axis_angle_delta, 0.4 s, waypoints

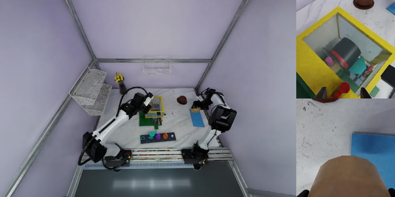R 372 -404 113, 18 23 -96, -3 -97 -24, 82. L 306 61 258, 53 -53 -66, -70 -72 1, 37. Camera -126 80 892, 62 -2 -78, -2 -100 1

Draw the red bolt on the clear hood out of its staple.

right position: 1.0 1.6 2.0; rotation: 0.64 -0.75 0.20 19.6; gripper: 4.2
left position: 3.1 5.0 2.0; rotation: -0.55 -0.45 -0.71 17.8; gripper: 3.8
